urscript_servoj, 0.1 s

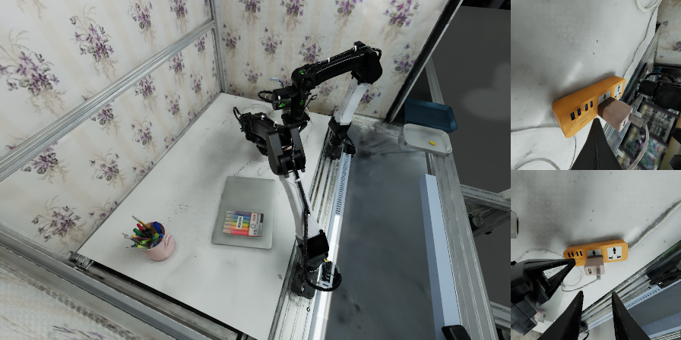R joints 33 85 68 -75 0 86, 194 -164 138, -1 0 -100, -77 -64 0, 39. L joints -48 141 117 -63 45 -6, 244 -130 63, -48 -51 -71, -48 -53 70, 0. Camera 82 574 770, 23 -59 -77, -93 -36 0
servoj([0.5828, 1.4799, 1.1849, -1.3043, -0.0080, 1.4985]) # right
rq_move(150) # right
servoj([-0.8365, 2.4524, 2.0506, -1.1046, 0.7879, -0.0966]) # left
rq_move(255) # left

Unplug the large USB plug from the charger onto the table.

servoj([0.5743, 1.4788, 1.0623, -1.1825, -0.0095, 1.4917]) # right
rq_move(147) # right
servoj([-0.8540, 2.4770, 2.0458, -1.0625, 0.7867, -0.1132]) # left
